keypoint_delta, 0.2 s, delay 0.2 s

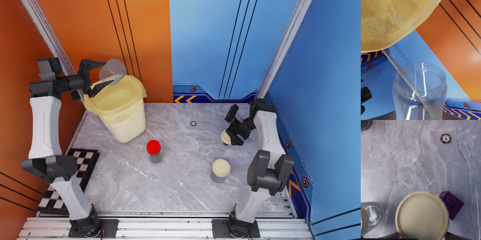R 276 727 486, -43 87 25, 50 -1 87, 69. L -293 419 597, 67 30 68, -40 -63 67, 70. Camera 881, 0 77 64, 100 0 0

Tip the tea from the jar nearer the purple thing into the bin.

R500500500505500509495500491 L495522522508516489500495497
